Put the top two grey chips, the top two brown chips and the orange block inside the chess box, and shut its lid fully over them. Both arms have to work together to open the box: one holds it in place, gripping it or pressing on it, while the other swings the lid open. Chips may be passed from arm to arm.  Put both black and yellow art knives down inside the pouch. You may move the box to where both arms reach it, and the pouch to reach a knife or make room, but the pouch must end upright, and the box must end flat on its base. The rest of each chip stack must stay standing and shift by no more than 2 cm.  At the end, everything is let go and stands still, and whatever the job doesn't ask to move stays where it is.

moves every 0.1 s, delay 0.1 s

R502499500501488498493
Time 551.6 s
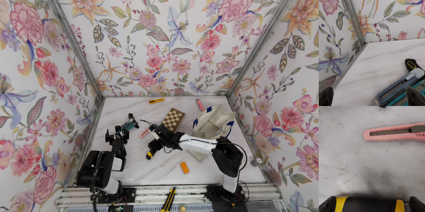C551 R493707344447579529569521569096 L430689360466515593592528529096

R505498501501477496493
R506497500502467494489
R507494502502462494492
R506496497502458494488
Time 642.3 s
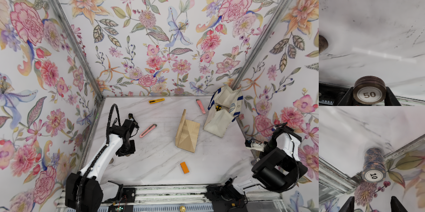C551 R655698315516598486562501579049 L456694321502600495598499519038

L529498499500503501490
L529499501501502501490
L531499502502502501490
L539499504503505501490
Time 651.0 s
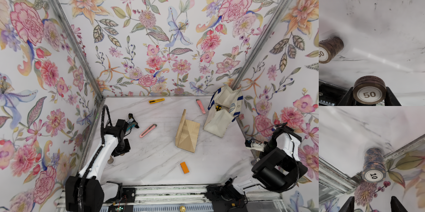C551 R655698315516598486562501579049 L441695322499600497593502538038

L463504484496496497490
L477503486497499497490
L483503489499500497490
L486504492499501497490
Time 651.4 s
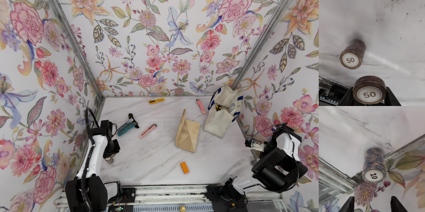C551 R655698315516598486562501579049 L431696319501600496590501544038

L485504492499499496490
L488505493499499496490
L491504493499500497490
L494503494499500497490
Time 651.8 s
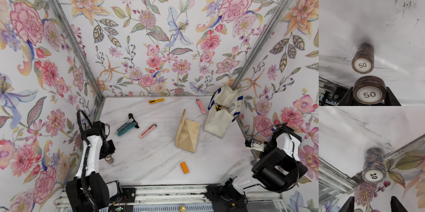C551 R655698315516598486562501579049 L424697319503600496588499547038

L495503494499500497490
L496503495499499497490
L496502496500499497490
L497501496
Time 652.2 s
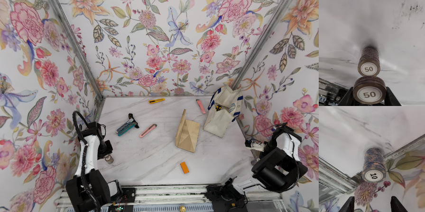C551 R655698315516598486562501579049 L422698318505600496587498548038

L499500496
L502500496
L503499496
L504499495
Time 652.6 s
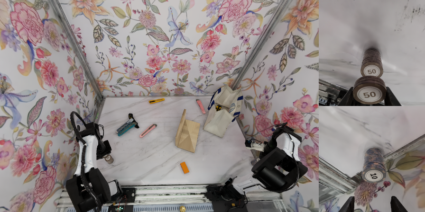C551 R655698315516598486562501579049 L420698319505600497587497549038

L504499495
L504499495
L503499496
L502499496
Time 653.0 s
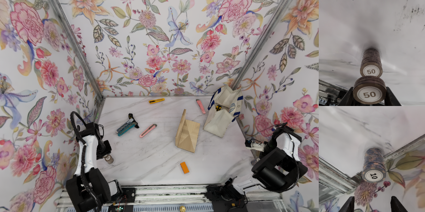C551 R655698315516598486562501579049 L420698319506600497587496548038

L502499496
L502499496
L501500497
L501501497
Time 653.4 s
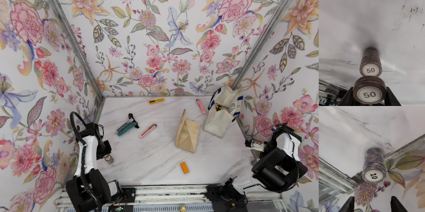C551 R655698315516598486562501579049 L421697318506600498587496548038

L501502498
L501502498
hold
hold
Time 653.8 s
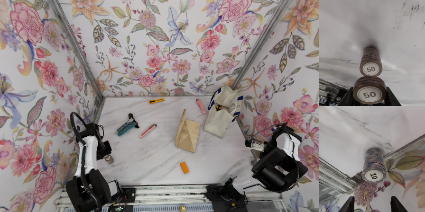C551 R655698315516598486562501579049 L421698318507600497587496548038

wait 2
L500507500
L500513500
L500515501
L499513504
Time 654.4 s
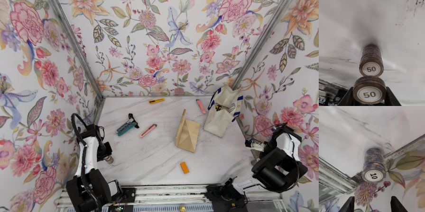C551 R655698315516598486562501579049 L422701316508600494587496549038

L497511506
L497510507
L498510506
L498508506
